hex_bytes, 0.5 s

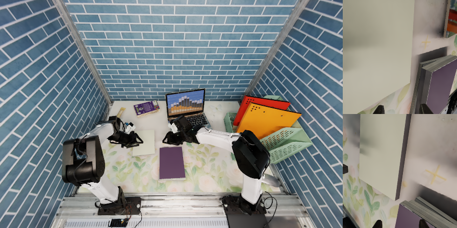R -25 707 371, -68 72 11, 73 65 21, 35. L -191 713 363, 65 76 10, 75 -65 10, 32. Camera 800, 1 77 64, 100 -1 0

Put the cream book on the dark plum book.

A64702AA281568E8F8A33A0058F7657C080B7BEA65
